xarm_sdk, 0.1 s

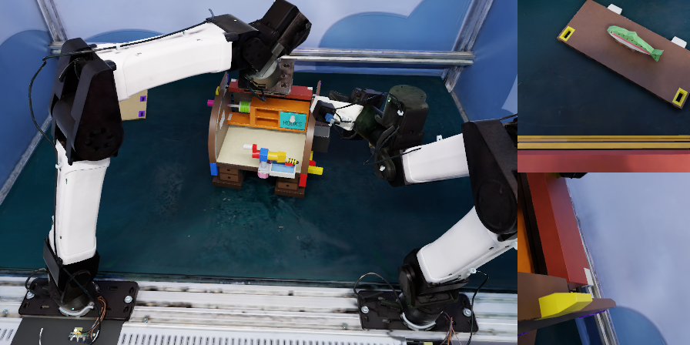R 373 -170 198, 85 52 -7, 26 -31 91, 0. L 400 -31 210, 71 -10 -70, -14 -99 0, 40. Camera -296 -34 686, 67 3 -74, 4 -100 0
right.set_servo_cartesian([372.9, -170.4, 197.8, 94.2, -23.6, 119.9])
right.set_gripper_position(0)
left.set_servo_cartesian([400.4, -31.0, 209.9, -179.9, -45.6, -8.1])
left.set_gripper_position(349)

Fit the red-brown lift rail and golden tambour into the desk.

right.set_servo_cartesian([372.9, -170.4, 197.8, 94.0, -23.6, 119.9])
left.set_servo_cartesian([391.0, -25.5, 211.0, -180.1, -44.8, -7.6])
left.set_gripper_position(0)
